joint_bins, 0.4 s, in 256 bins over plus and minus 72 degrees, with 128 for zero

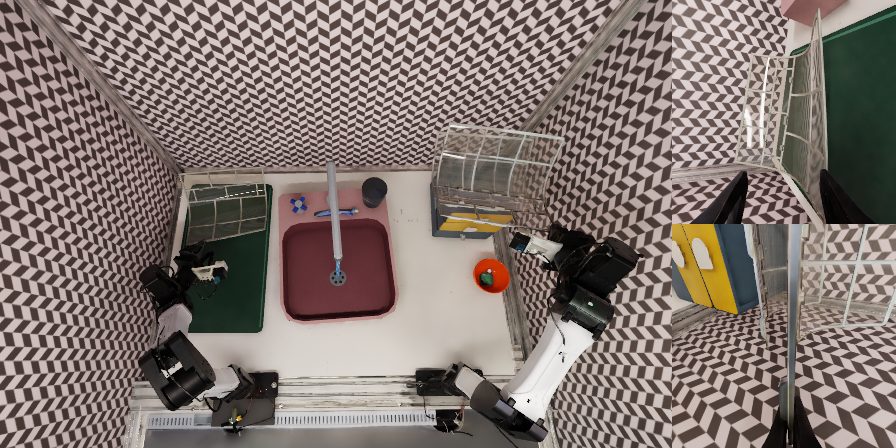R joints -35 80 98 -51 -19 -104, 347 -481 387, 83 -20 -53, 52 -9 85, 1. L joints 35 94 42 19 51 101, 391 424 125, 88 -32 -36, -42 -14 -90, 51. Camera 89 27 1150, 35 0 -94, -1 -100 0

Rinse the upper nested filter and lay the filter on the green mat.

136 116 124 119 138 134 0 121 105 122 112 120 121 140
